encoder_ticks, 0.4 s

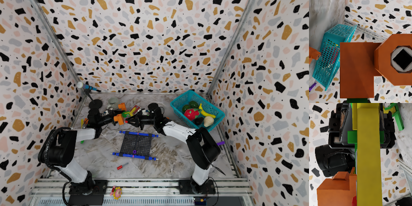R joints 38 102 64 21 -46 101, 306 93 229, 8 98 -20, -40 -15 -91, 14. L joints -4 98 40 46 50 -105, 404 146 174, 57 -81 -13, 41 14 90, 16. Camera -114 -55 889, 64 -1 -76, 0 -100 1
2485,3208,2781,2284,1529,3192,14,2000,3167,2502,2569,2613,851,16

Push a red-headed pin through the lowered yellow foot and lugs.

2479,3221,2790,2279,1529,3190,0,2000,3166,2502,2569,2613,851,0
